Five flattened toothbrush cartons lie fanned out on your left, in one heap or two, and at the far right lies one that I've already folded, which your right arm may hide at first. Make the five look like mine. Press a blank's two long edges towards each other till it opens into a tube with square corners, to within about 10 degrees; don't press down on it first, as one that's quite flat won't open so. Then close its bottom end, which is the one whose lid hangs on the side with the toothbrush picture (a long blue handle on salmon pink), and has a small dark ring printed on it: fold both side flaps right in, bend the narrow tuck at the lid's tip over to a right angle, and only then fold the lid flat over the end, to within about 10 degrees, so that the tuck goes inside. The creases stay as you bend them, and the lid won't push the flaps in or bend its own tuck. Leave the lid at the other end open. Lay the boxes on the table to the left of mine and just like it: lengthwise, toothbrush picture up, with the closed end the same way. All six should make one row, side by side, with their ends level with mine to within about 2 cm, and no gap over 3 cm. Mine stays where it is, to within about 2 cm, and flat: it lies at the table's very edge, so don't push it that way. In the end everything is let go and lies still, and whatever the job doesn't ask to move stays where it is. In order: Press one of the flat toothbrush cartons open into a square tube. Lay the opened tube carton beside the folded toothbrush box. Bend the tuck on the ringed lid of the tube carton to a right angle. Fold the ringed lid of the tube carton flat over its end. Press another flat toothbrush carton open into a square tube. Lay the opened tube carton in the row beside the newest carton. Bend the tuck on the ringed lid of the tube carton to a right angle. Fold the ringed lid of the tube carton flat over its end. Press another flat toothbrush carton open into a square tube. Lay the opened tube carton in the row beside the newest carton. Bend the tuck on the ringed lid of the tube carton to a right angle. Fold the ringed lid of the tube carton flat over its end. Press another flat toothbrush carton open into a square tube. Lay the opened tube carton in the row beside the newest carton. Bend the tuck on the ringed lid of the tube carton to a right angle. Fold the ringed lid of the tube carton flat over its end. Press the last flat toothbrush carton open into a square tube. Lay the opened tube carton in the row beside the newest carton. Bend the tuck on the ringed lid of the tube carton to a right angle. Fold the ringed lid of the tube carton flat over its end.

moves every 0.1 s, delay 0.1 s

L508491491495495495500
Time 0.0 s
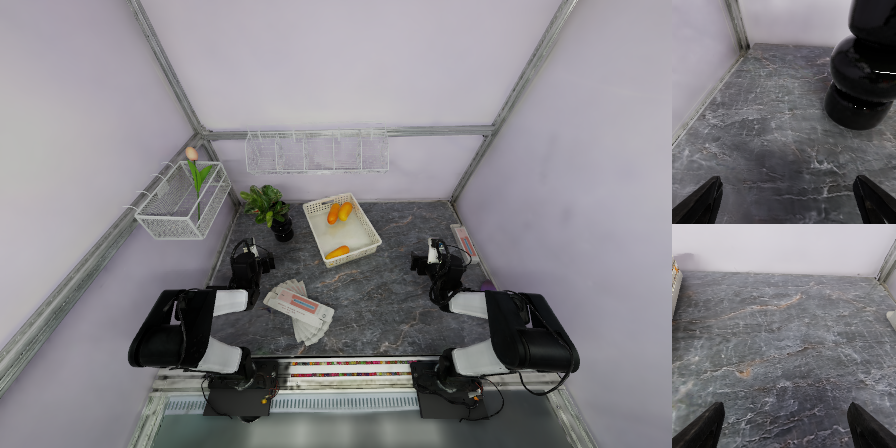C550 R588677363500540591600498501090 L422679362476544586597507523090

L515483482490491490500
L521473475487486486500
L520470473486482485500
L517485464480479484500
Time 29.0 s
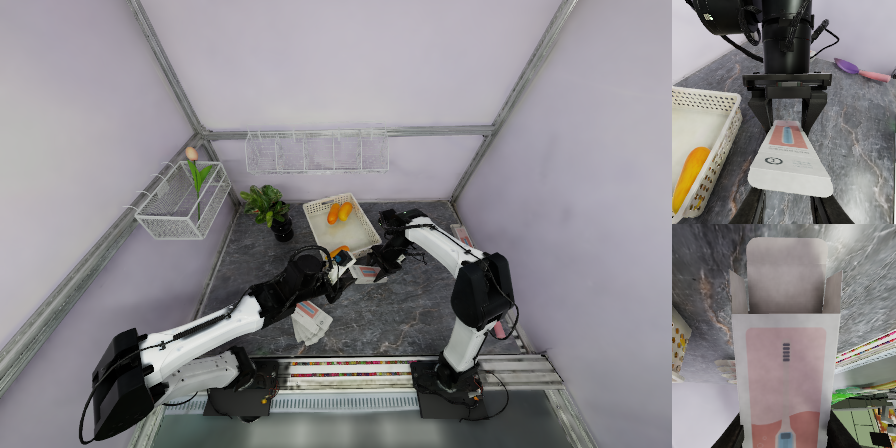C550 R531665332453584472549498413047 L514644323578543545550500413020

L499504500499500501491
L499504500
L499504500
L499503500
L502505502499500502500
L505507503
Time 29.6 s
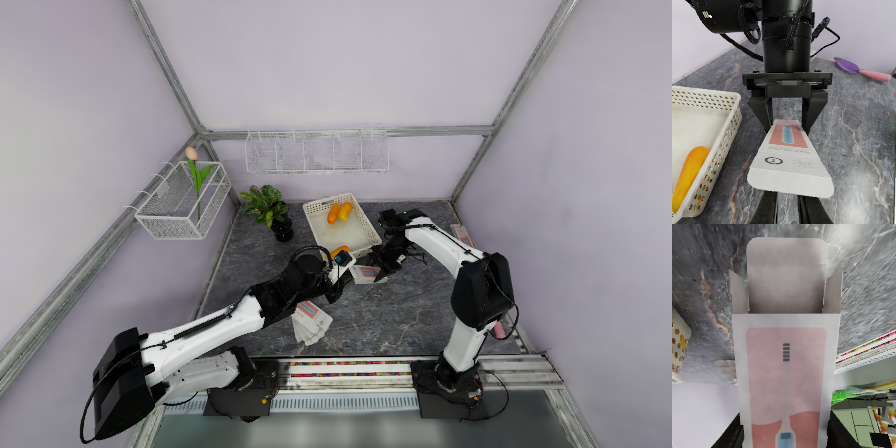C550 R531665332454584472549498413047 L514645323578544545550500413011

L506507503498500502500
L505503502
L503498501
R499498499 L502498500
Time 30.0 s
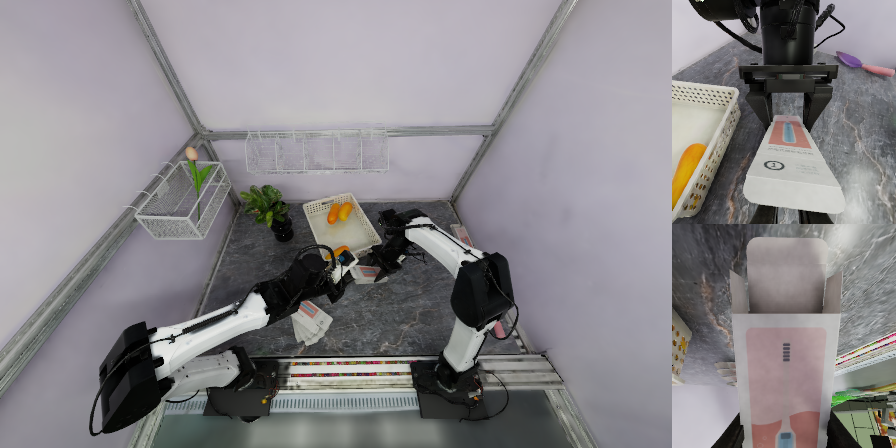C550 R531666332454584472549498413047 L515647324577547544550500413011

R499498499 L491488494503500497500
R499498499 L480479489505499494500
R499499499 L470469484508499490500
L466466481509498488500
L482474489501499499500
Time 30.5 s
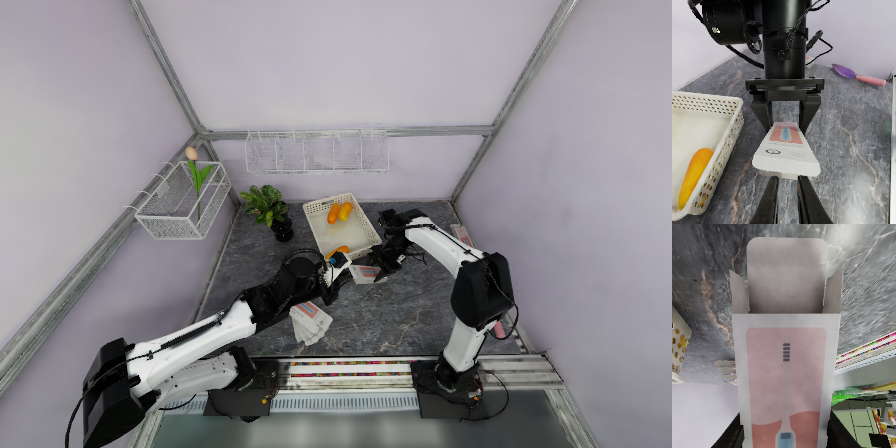C550 R531665332453584472549498413047 L508636319581534548550502413011

L498483499493500511500
L508495505490500516500
L507505503490501515500
L500519499491500515500
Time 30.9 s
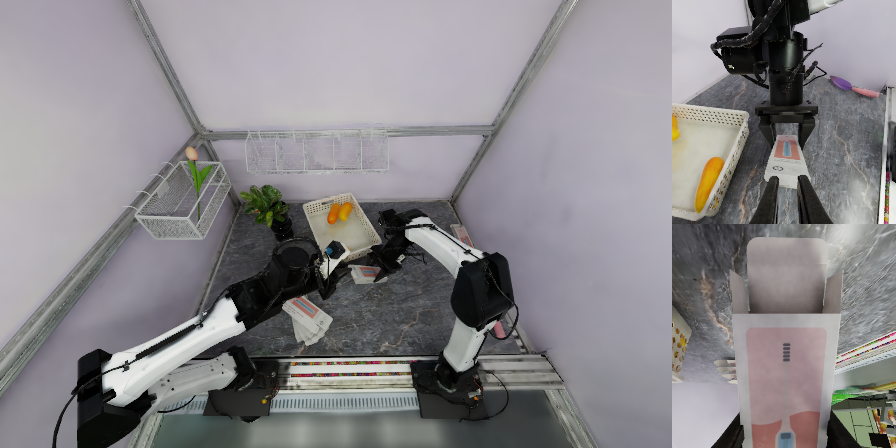C550 R531665332453584472549498413047 L511630321578542546550501414011

L500515497492501513500
L503508499494501511500
L504505499495501509500
L501504498497501507500
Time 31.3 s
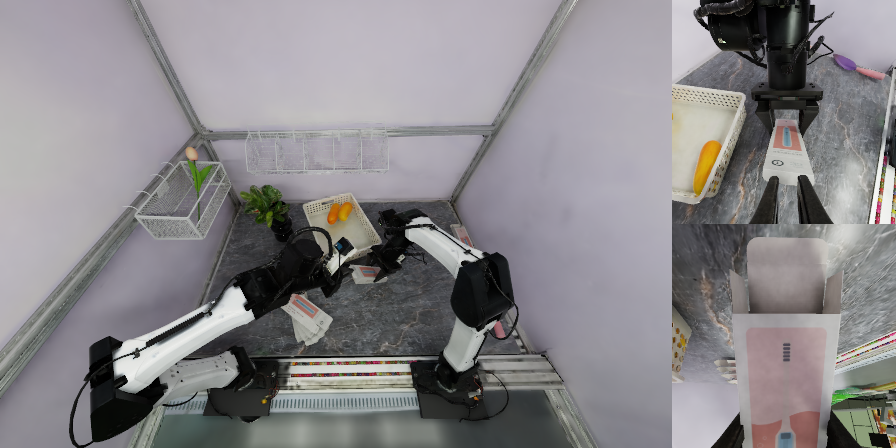C550 R531665332453584472549498413047 L512633322573554542550499413011

L499505496498501505500
L498504496499501503500
L499501497
L499500498
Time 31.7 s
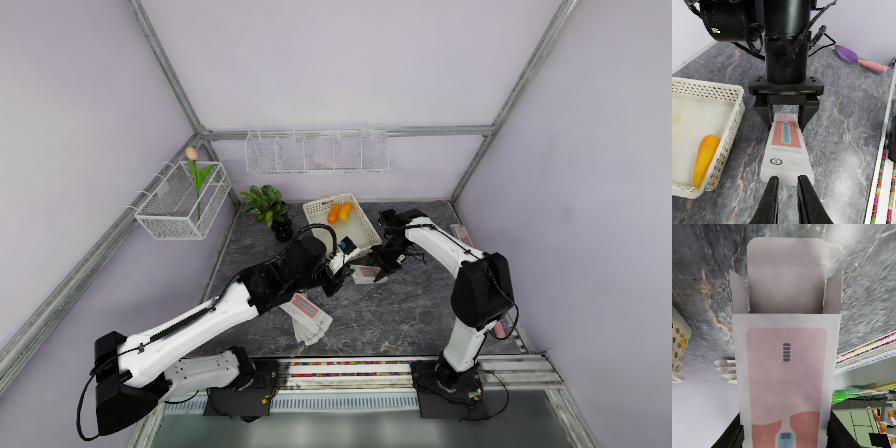C550 R531665332453584472549498413047 L512634322571557541550499413011

L500499498
L500499498
L500499498
L500499499
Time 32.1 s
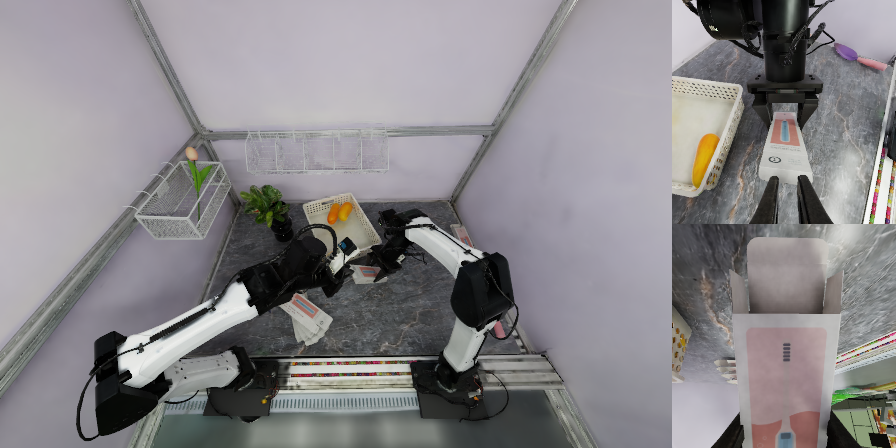C550 R531665332453584472549498413047 L512634321571558540549500413011

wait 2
L501503501499500501500
L502507502
L503509503498500502500
L503512504498499503500
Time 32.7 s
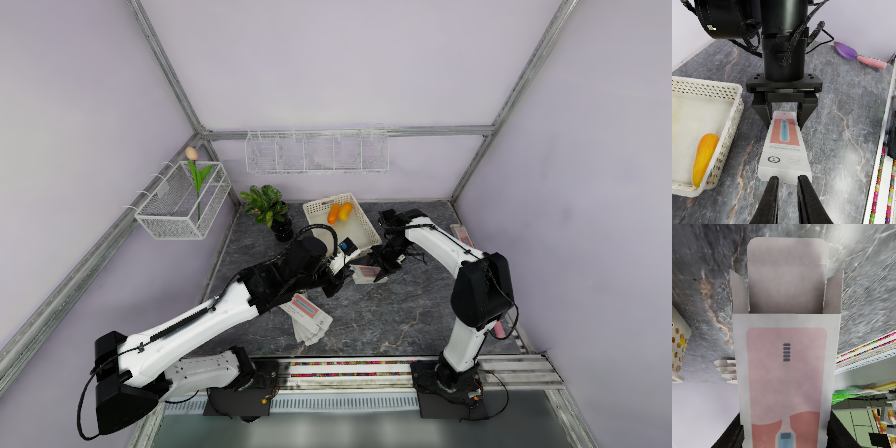C550 R531665332453584472549498413047 L512635321571558540549500413011

L503512504498499503500
L503511504498499503500
L503510503498500502500
L502509503
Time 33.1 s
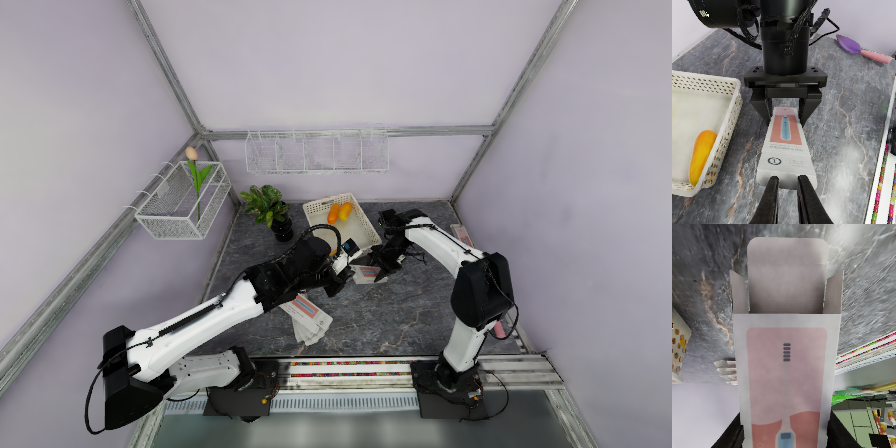C550 R531666332454584472549498413047 L513637322569561539549499413011

L501509503
L501508503
L500507502
L500505502
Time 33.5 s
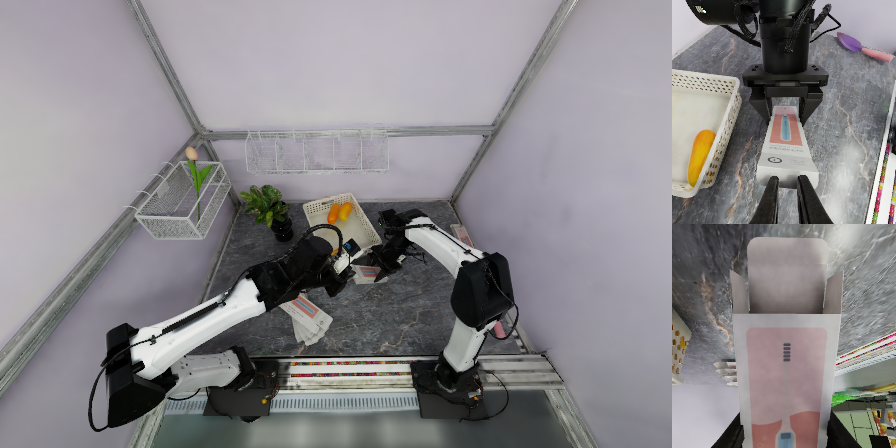C550 R531665332454584472549498413047 L513638322569562539549499413011

L500504502
L500504502
L500504501
L500502501
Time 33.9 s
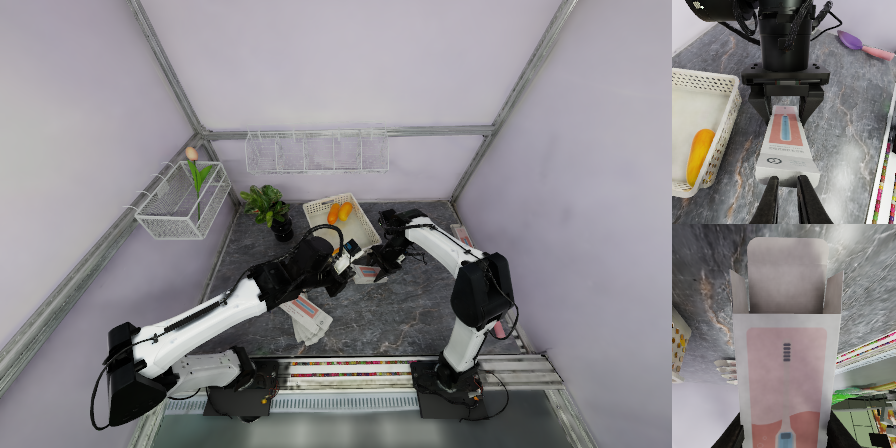C550 R531665332453584472549498413047 L514639322568562538549499413011

hold
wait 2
L495494498501499498508
L490487496503499496508
L500477500504500495506
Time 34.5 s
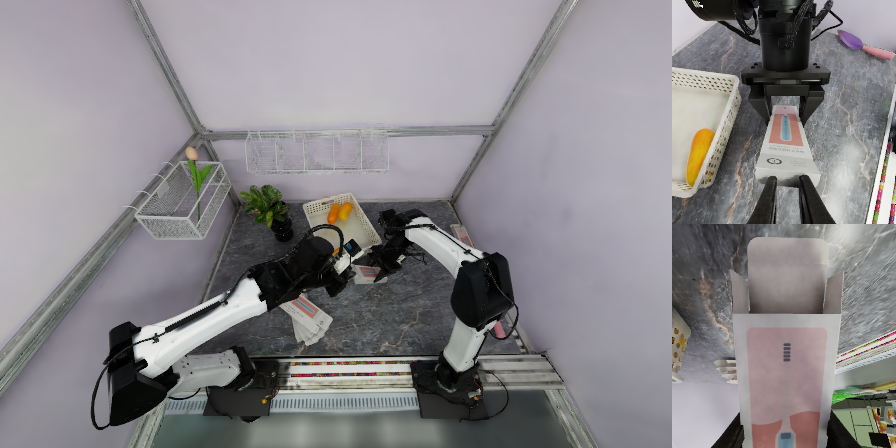C550 R531665332453584472549498413047 L513639322569562539549499413018

L511467504505501493500
L519476509503501496500
L522489510501501499500
L521507510498501503500
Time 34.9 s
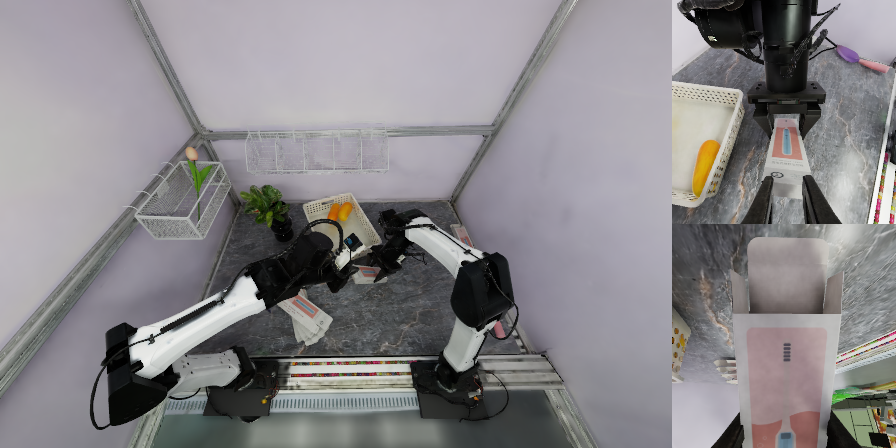C550 R531665332453584472549498413047 L517634325570559540549500413018

L520515508497501504500
L513509505498501503500
L506502501
L495501497500499500500
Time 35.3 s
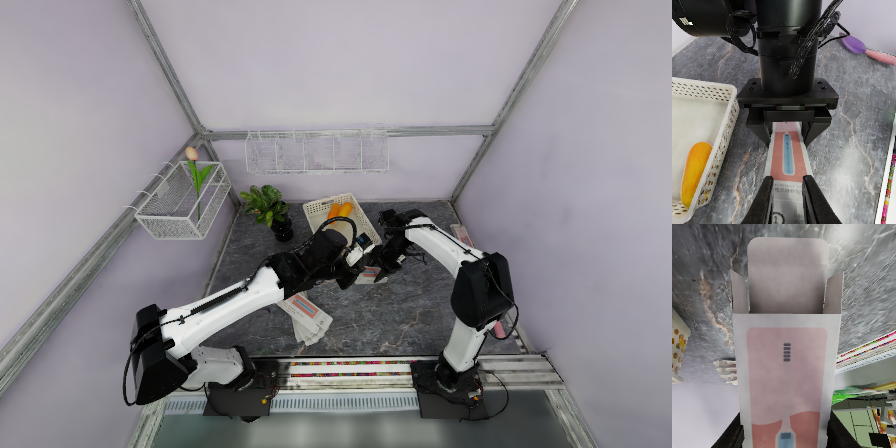C550 R531665332454584472549498413047 L521640327568564537549499413018

L489502494500499500500
L488504494
L487504494499499501500
L488502495
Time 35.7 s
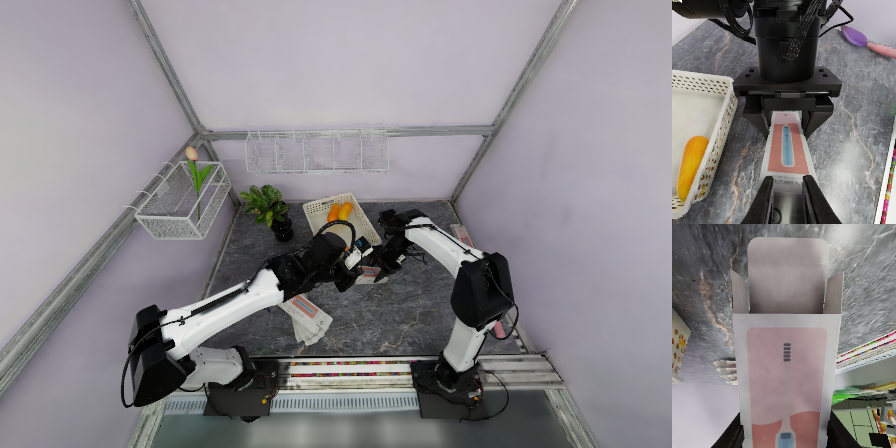C550 R531665332454584472549498413047 L519642326567565536549499413018

L488504495499499501500
L488505494
L489504496
L493503498499499501500
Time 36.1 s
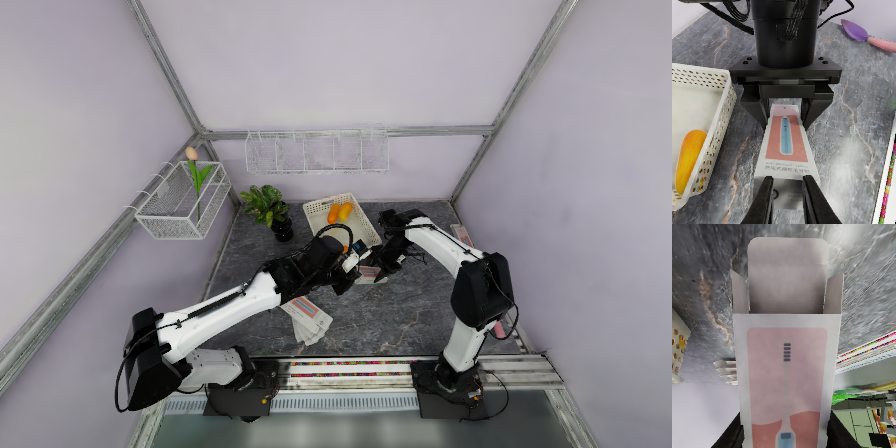C550 R531665332454584472549498413047 L517645324566566535549498413018

L496502500499499501500
L498503501499499502500
L498503501
L498502501
L498502501
L498502501
L498502501
L498502501
L498502501
L498502500
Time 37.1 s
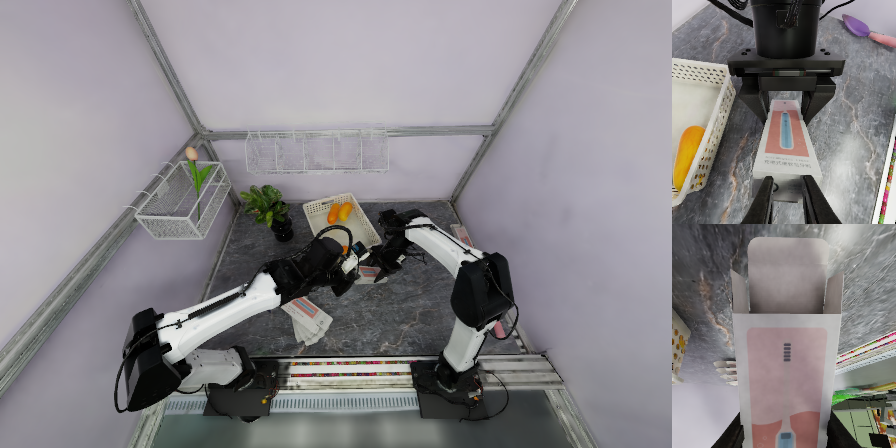C550 R531666332454584472549498413047 L517646324565567535549498413018

L498501500
L498501500
L498501500
hold
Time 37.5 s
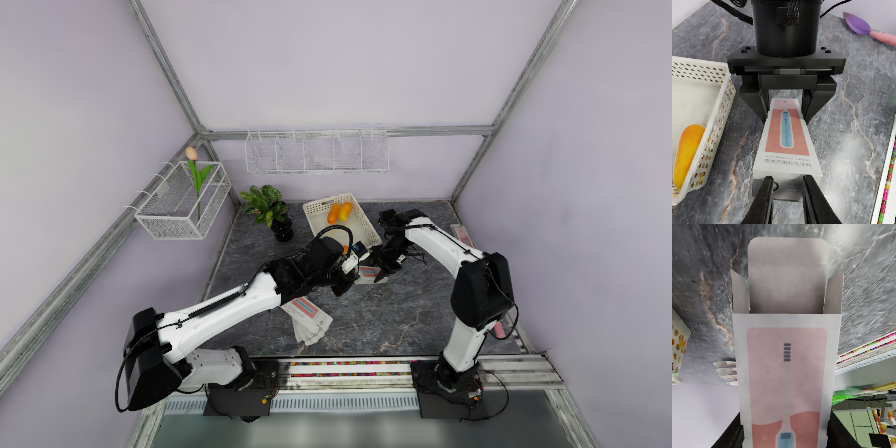C550 R531666332454584472549498413047 L516646324565568535549498413018

hold
hold
hold
hold
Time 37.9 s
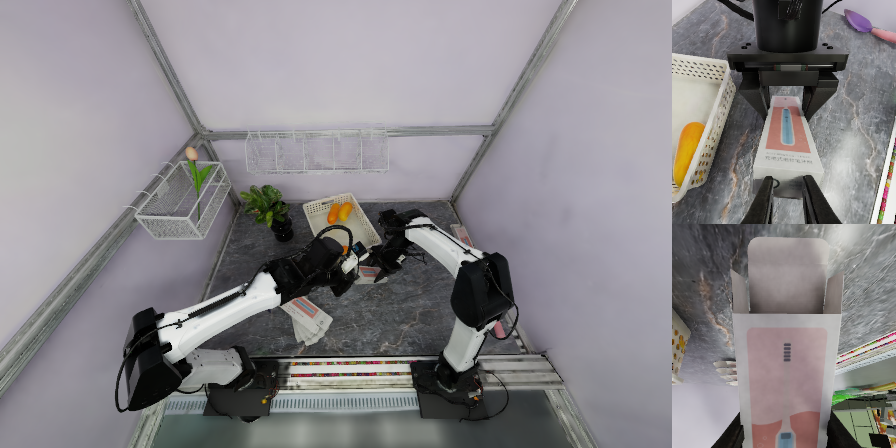C550 R531665332454584472549498413047 L516646324564568535549498413018

hold
L493489497502500496540
L484479493504499494540
R514498505503495498490 L480483492501494494540
R529498510506491495490 L480490492498489495531
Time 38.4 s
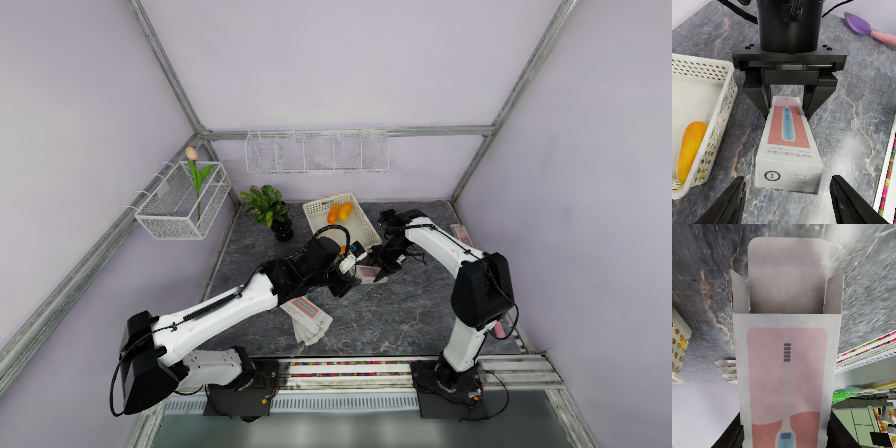C550 R531665332453584471550498413047 L513643323566566537551498414067

R538498514508488493490 L484500494494487497522
R546501517509486491490 L484510495491485499507
R548505515509484489490 L483512495490484500500
R546508513507483489490 L483509494491484499500
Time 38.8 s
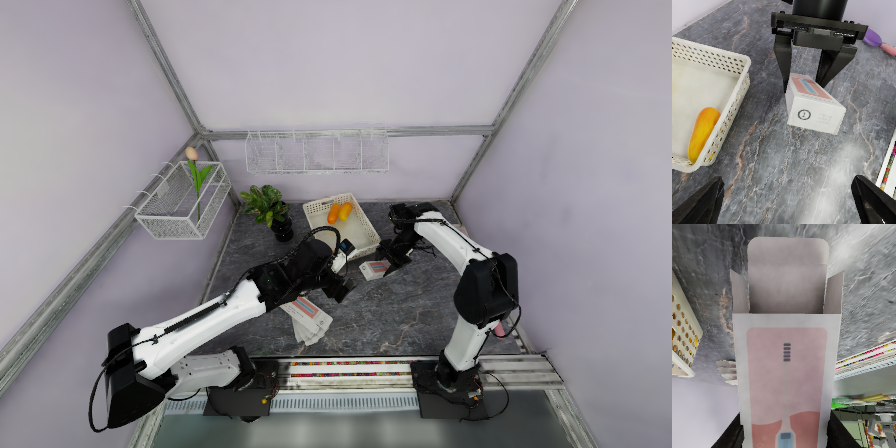C550 R542662337458588476557505418047 L508644323560568542562493422087

R548510513507482488490 L484507493491484498500
R549510515508482488490 L483507493490483498500
R547509515507483489490 L484507493491484499500
R548510517508482488490 L483508493490483499500
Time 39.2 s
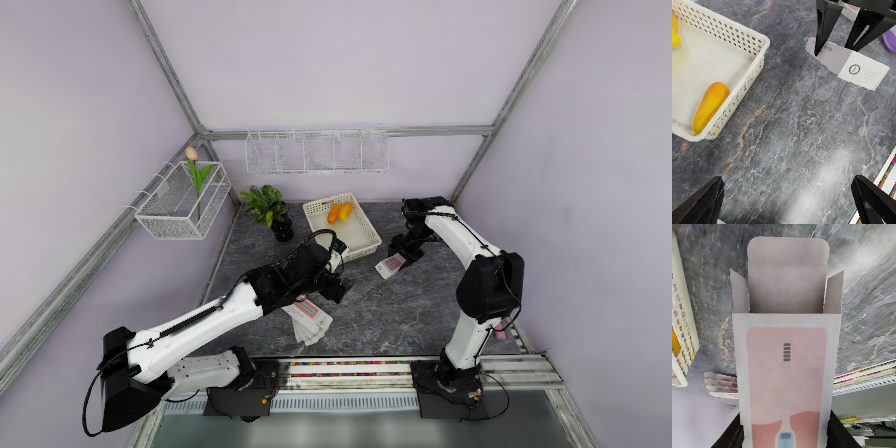C550 R556662343468593481569508428047 L503646323553572546575486436087

R548511519508482488490 L483509492490483499500
R546512519507482488490 L483508492491484499500
R547513521507483488490 L482508492491483499500
R547515522508482488490 L482509492491483499500
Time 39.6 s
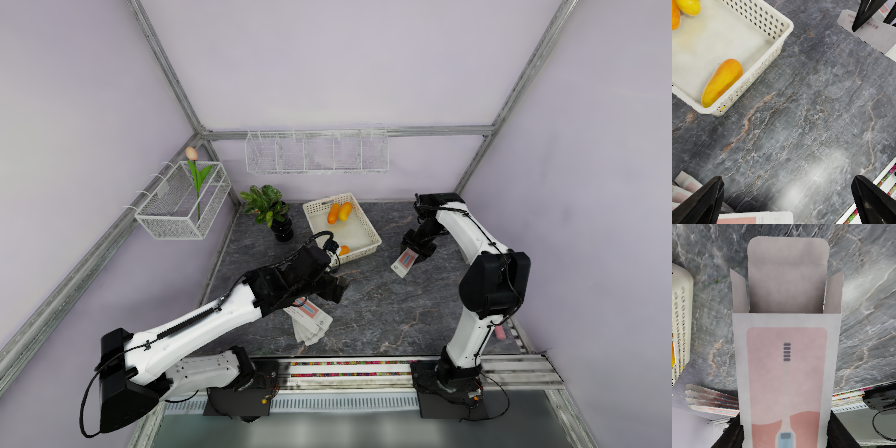C550 R568663348477596485578509439047 L499648322546576547584480450087

R545515522508483489490 L482510492491484499500
R546516526509483489490 L482510492491483499500
R547517530510482488490 L481510492490483499500
R545517531510483488490 L482510492491483500500
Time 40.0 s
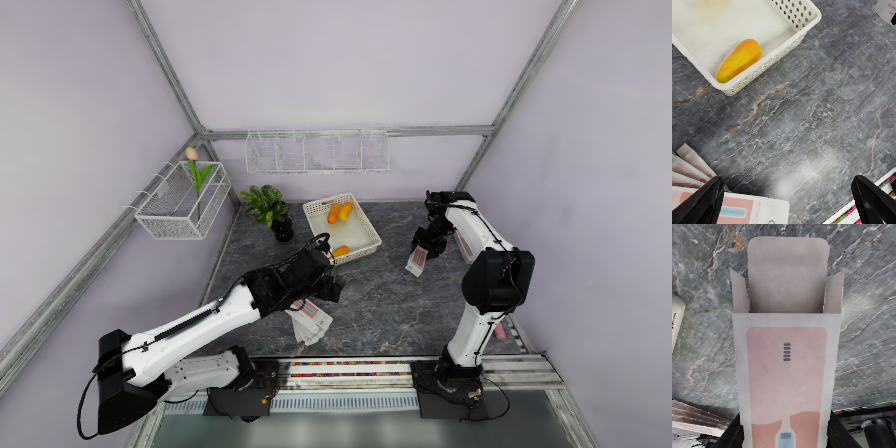C550 R579665353484598490585509449047 L496650321539579547590476464088

R545518532510483488490 L481510492491483500500
R546518533511483488490 L481510493491483500500
R545518533510483488490 L482509493491483500500
R545518534511483488490 L481509494491483500500
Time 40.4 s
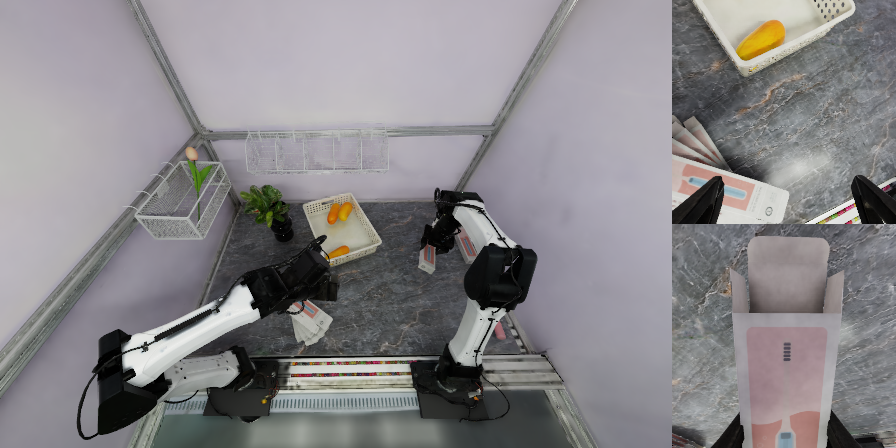C550 R592669360492600499593507464047 L491653319532584544595473483088

R546519536511483488490 L481510494491482500500
R544519535511484488490 L482509494491483500500
R545519536511484488490 L481510495491482500500
R545519537511484488490 L481511496490482500500
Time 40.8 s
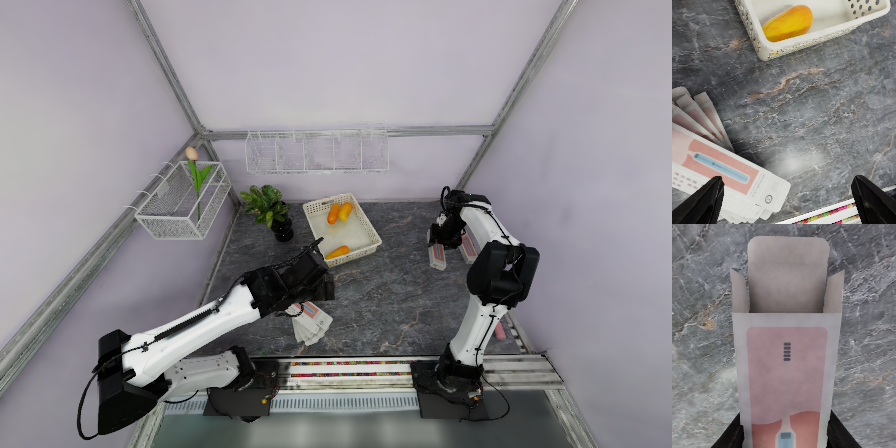C550 R602673368498600508597504477047 L487656318526587541596472500088

R544518537511484488490 L482511496491483501500
R546519537512484488490 L482512495490483501500
R546518538512484487490 L483513494490482501500
R545517537512485488490 L483512494490483501500
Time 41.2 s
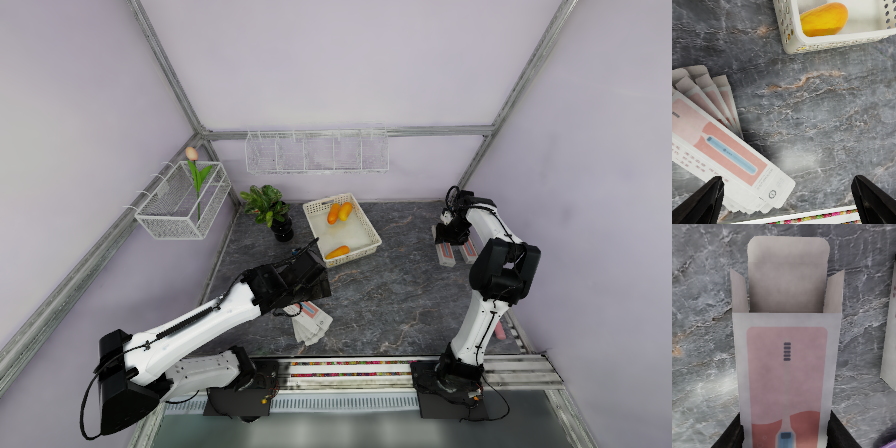C550 R612676374502599516599500489047 L483658318520590538595472516088

R545518537509488489490 L484513493489483501500
R546518538507492491490 L484513492489483501500
R544517536505494493490 L485513492489484500500
R531514525503496494490 L484515491487481500500
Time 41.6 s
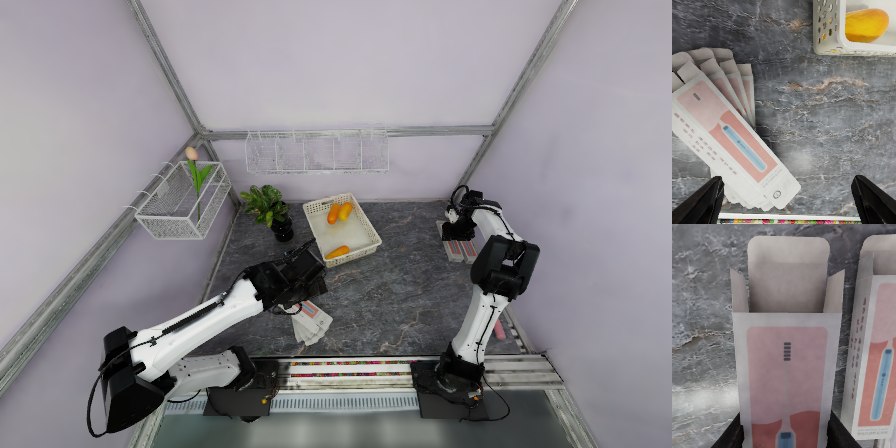C550 R624680384506597523600494497047 L479661317514593534591474534088

R518511513501497496490 L482518490486479500500
R508508507500498497490 L481521488484477500500
R507507507501499497490 L481522487484477500500
R507508507501499497490 L482523486484478501500
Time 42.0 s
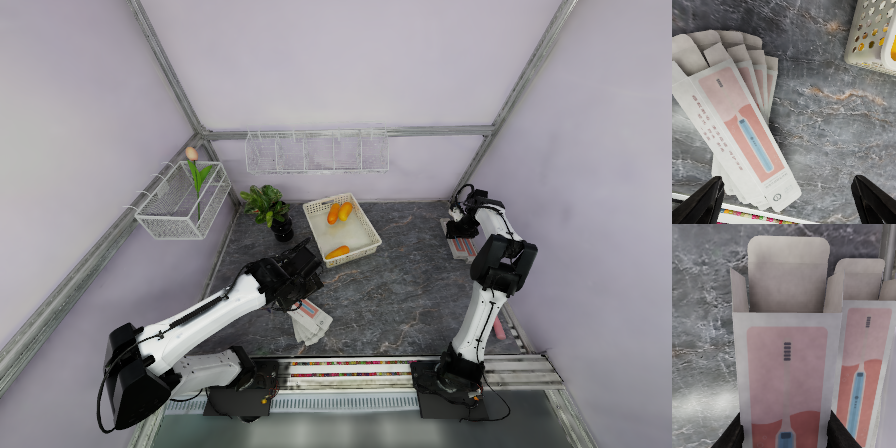C550 R627681385507597524600493499047 L475665317509597525579478558088

R507509507501499497490 L483522485484480501500
R506509506 L485520485486483501500
R505507505 L489515486489488501500
R504502504 L490513486490490501500
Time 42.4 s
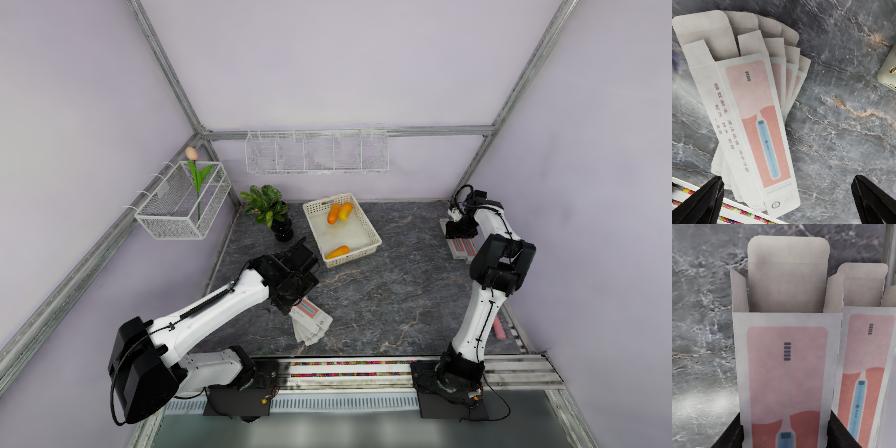C550 R628684387507597525600492500047 L472669317507598517568483571088

R503499502 L490513487490491502500
R502498501 L488514487490490502500
L488515486489490502500
L488514485489490502500
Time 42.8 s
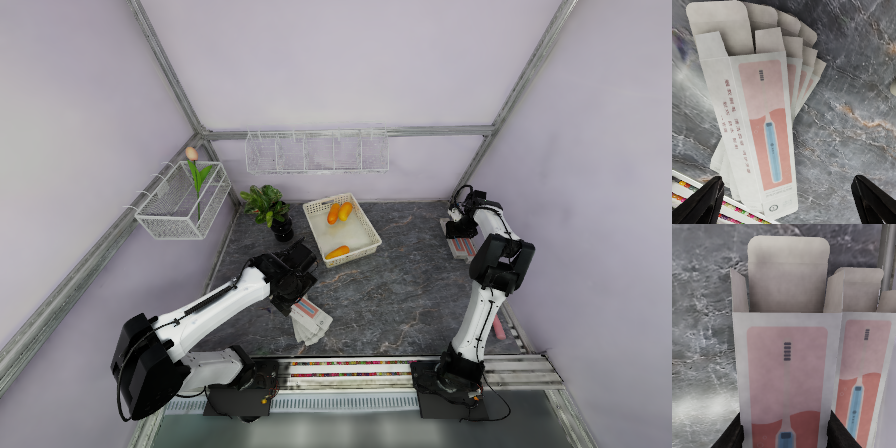C550 R628683387509596525600491500047 L471671316506599513561486578088

L490511486491493502500
L492509486493496502500
L493508487494498502500
L493507487494498502500
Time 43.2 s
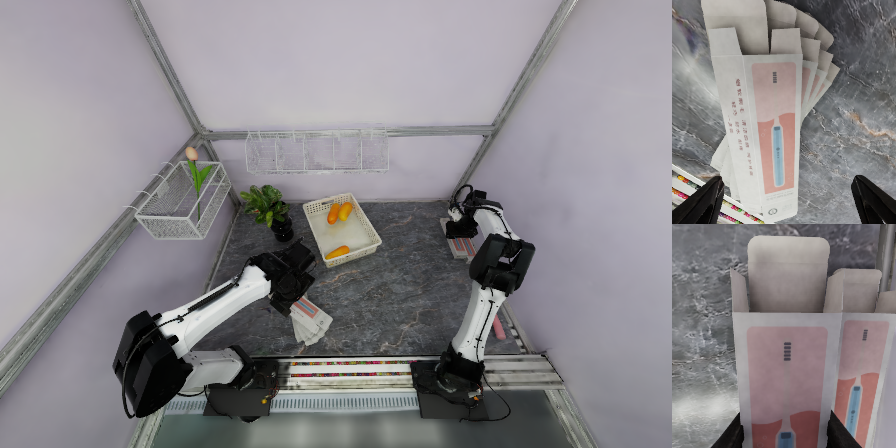C550 R629683387509596525600491500047 L470672316506599511558488580088

L493507488495499502500
L493507488495499503500
L494505489495499502500
L497502493497499501500
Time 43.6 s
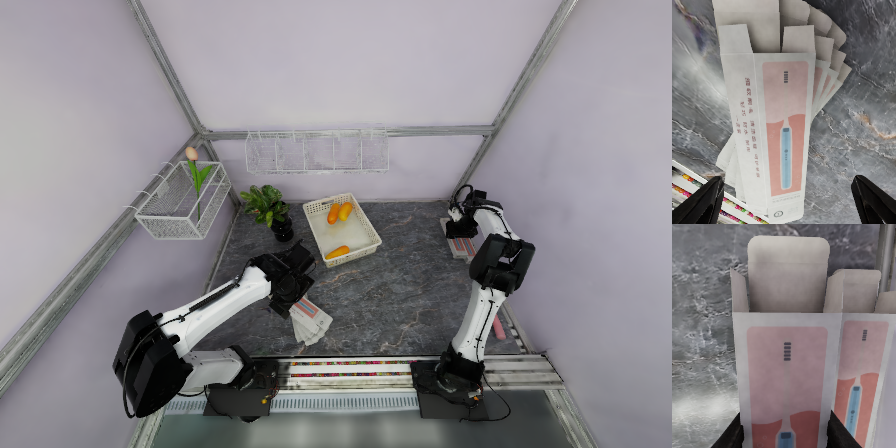C550 R629683387509596526600491500047 L469673314505600507558491581088

L498501496
L499500498
hold
hold
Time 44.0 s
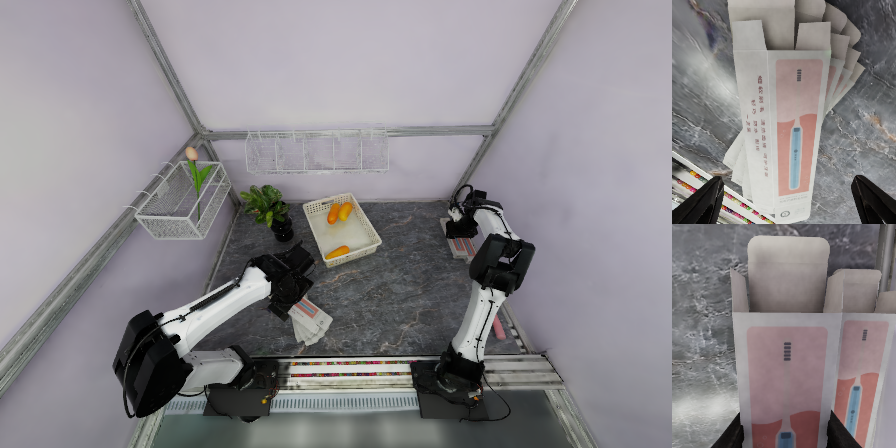C550 R628683387509596525600491500047 L468674313504600506557493582088

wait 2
R500506500498500500490 L501510501500501499500
R500511500 L502518500
R501516499497500500490 L503524501500502498500
R500515498497500500490 L505516504501502498500
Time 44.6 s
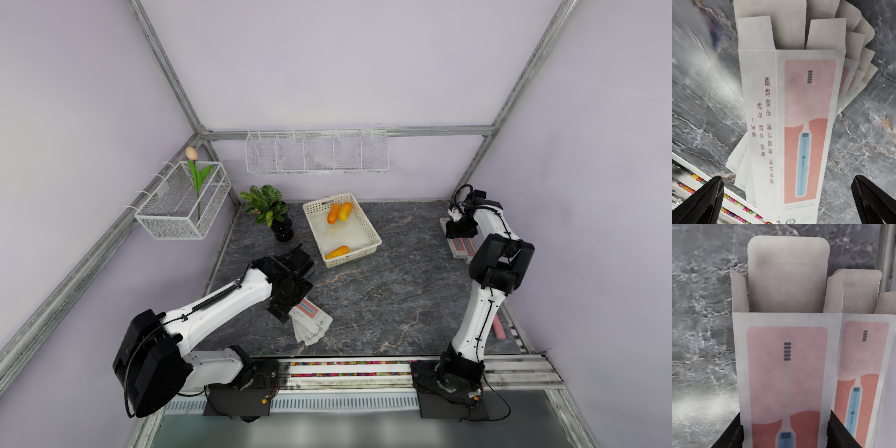C550 R629684387509597524600491500047 L468678311503600504557495582088

R500517499497500501490 L507514507502502497500
R500517499497500501490 L506513508502502498500
R500517500497499501490 L504515506
R500514500 L504512505
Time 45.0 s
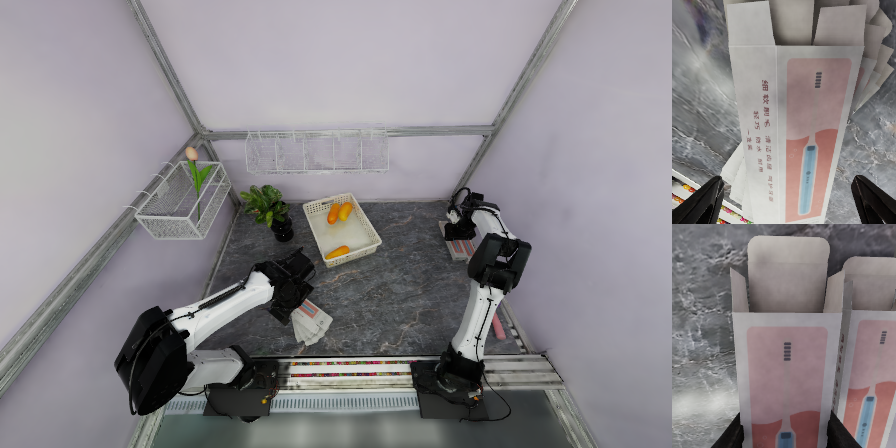C550 R629689387508598521600492500047 L468682311504600504557494582088

R501511501498500500490 L504511505
R500509500 L504510504
R500511500498500501490 L503511503
R500512499 L503512502
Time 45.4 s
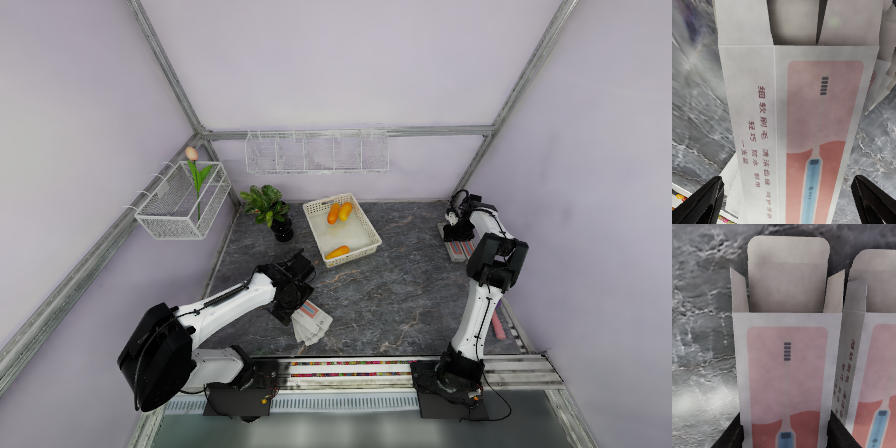C550 R629691387508598520600492500047 L468685312505600504557494582088

R500511499 L503509503
R499508499 L503506503
R500505500 L504503504
R500504500 L503503503
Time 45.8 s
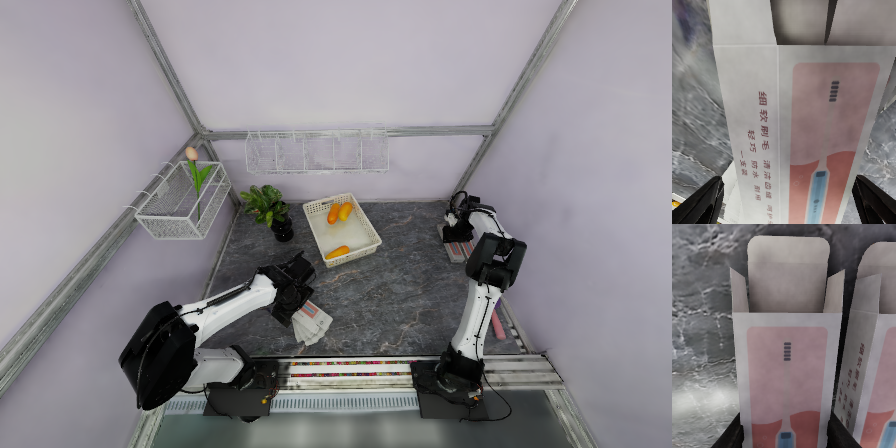C550 R629693387507598519600493501047 L468686312505600504557493582088

R500504500 L503503503
R500504500 L502503502
R500504499 L502502502
R500502500 L501501501
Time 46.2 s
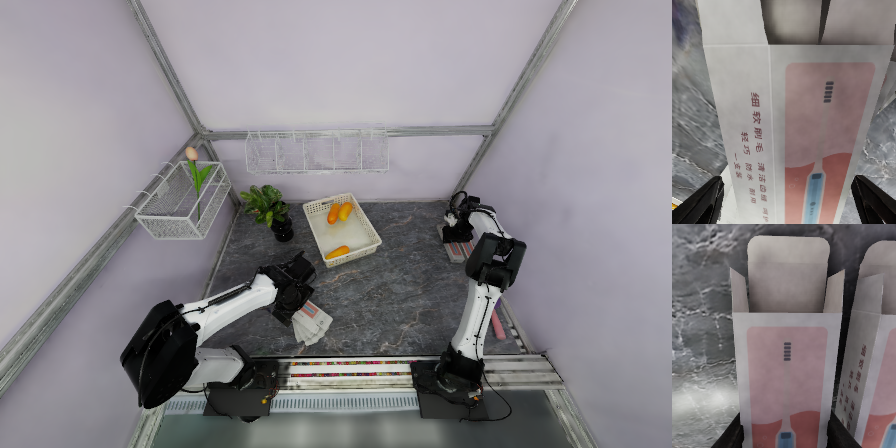C550 R629693387507598519600493501047 L469687312505600505558493581088

R500502500
hold
hold
hold
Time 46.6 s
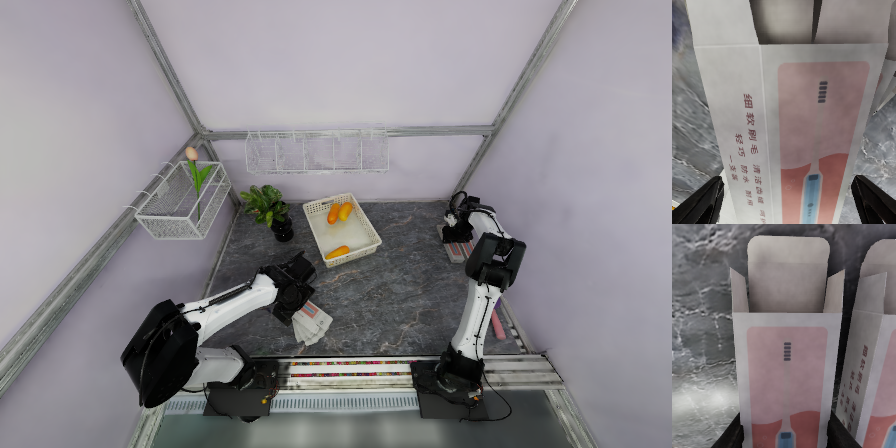C550 R629693387507598518600493501047 L469687312506600505558493581088

R500501500500500500514 L500499500500499500481
R499501500500500500509 L500498500500499500481
R500501500500500500505 L500497500500499500489
L500495500
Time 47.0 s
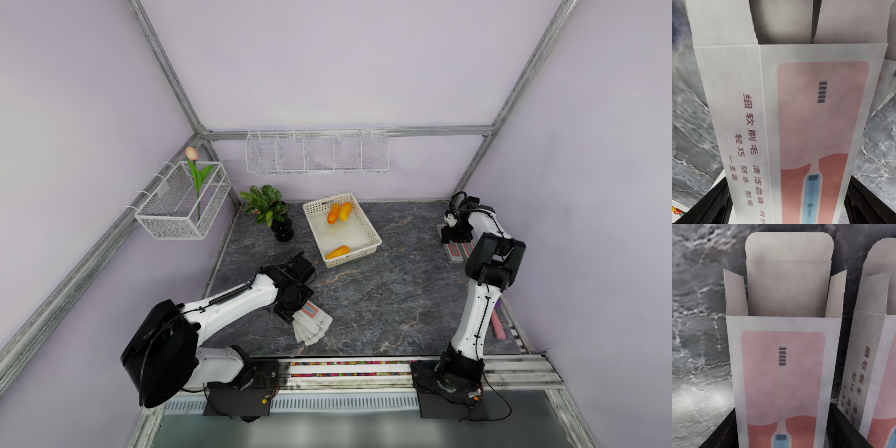C550 R629694387507598518600493501056 L469687312506600505558493581073

R500494499 L500490500
R499487500502500499500 L500486500
R500477500504500498500 L500477500500499500506
R500466500506500497500 L501469501
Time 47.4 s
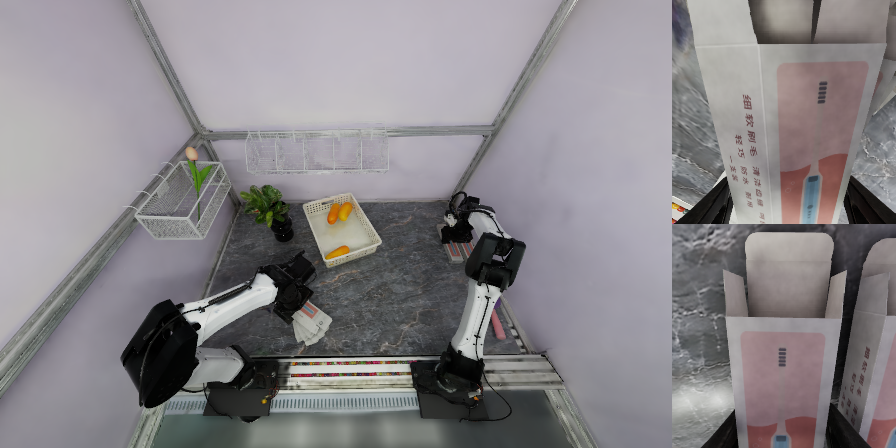C550 R629694387507598518600493501056 L469686312505600504558494581072

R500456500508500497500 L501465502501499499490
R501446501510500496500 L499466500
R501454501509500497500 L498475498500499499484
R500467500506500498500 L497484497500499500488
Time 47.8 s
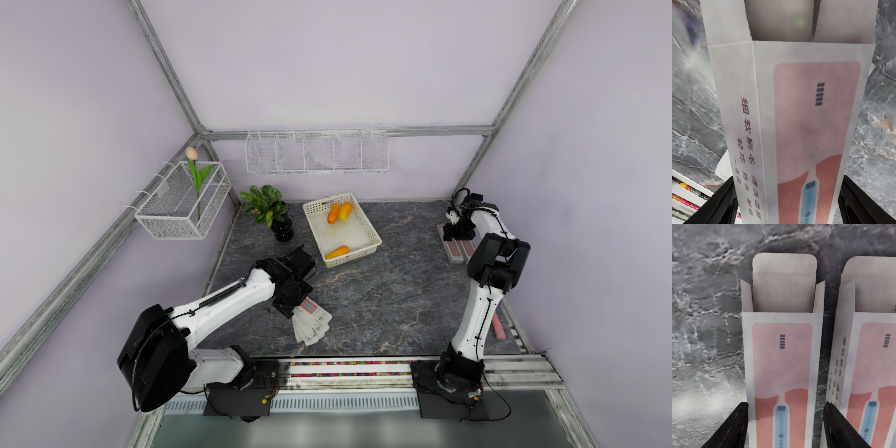C550 R629685388509597524600491500056 L469678313505600505559493581059

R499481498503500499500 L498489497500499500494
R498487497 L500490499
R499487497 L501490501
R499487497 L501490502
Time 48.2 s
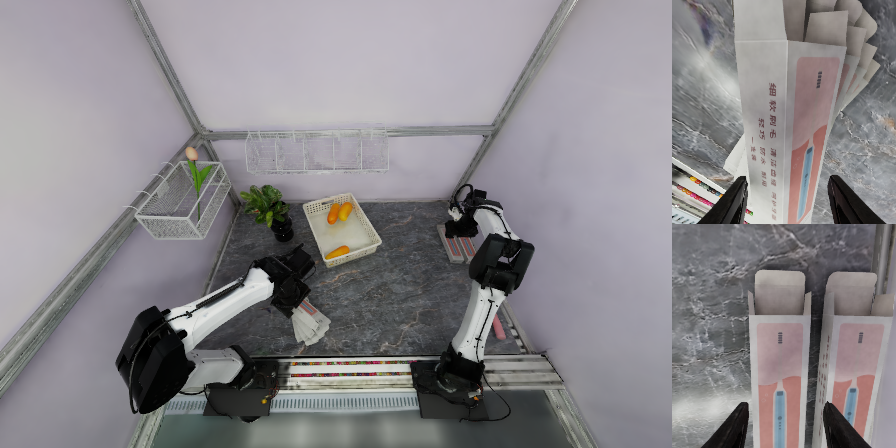C550 R629683388510596525600490500056 L469677312504600503559495581054

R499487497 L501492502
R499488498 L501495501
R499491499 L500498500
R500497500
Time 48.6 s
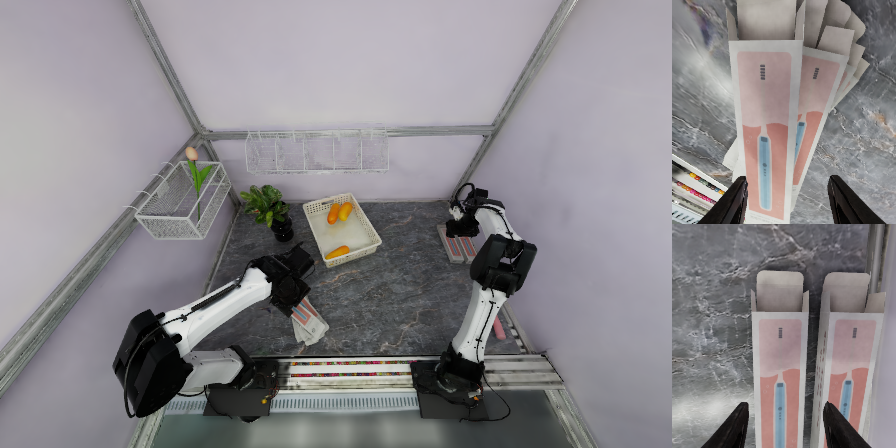C550 R629679387510596527599489500056 L469675312505600505558493581054

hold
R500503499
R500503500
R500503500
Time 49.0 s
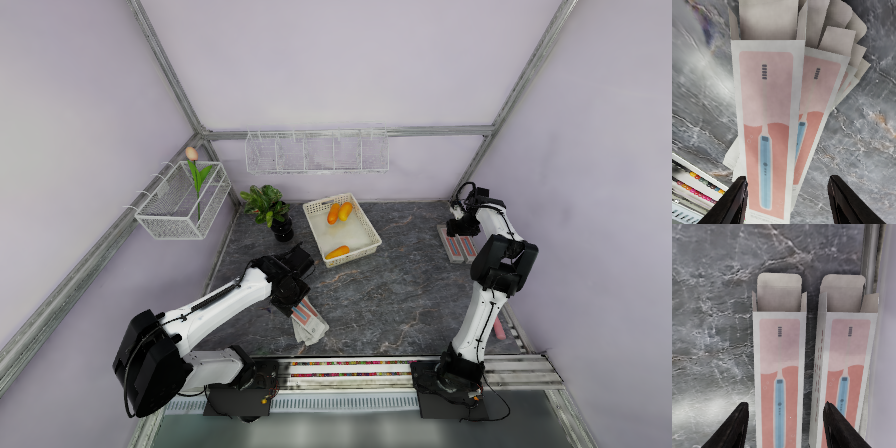C550 R629679387510596527599490500056 L469675312505600505558493581054

R500503500
R500502500
R500502500
R500502500
R500502500
R500502500
R500502500
R500502500
R500502500
R500502500
R500502500
R500502500 L498500498505501495534
R500502500 L496501495510501491534
R500502500 L493503492514502487518
R500502500 L493505491514502486500
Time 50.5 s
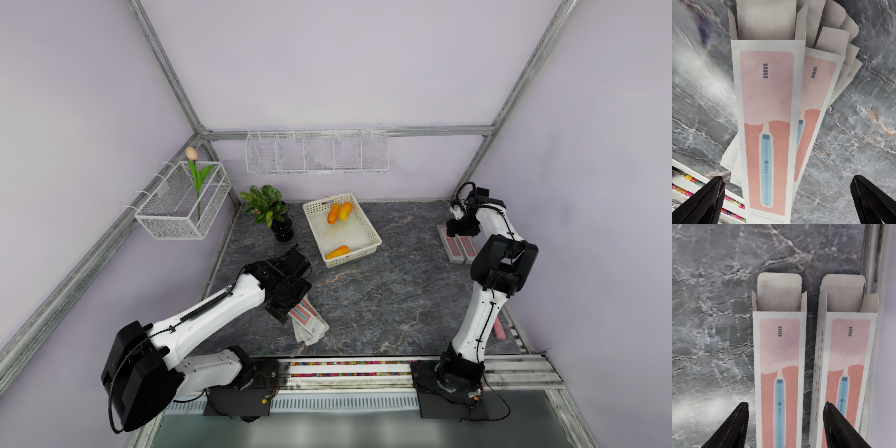C550 R629679387510596527599490500056 L467674310514598515556480580086

R500502500 L496508495514503486500
R500502500 L499510497515503486500
R500502500 L501511499515504486500
L503511501514504487500
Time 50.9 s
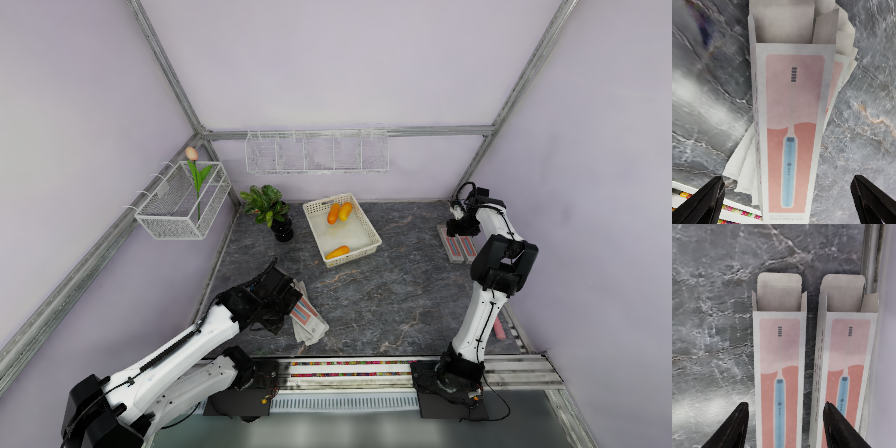C550 R629679387510596527599490500056 L464677307526592530553460575086

L504509504512504489500
L506509505511504490500
L506509505512504490500
L506509504512504490500
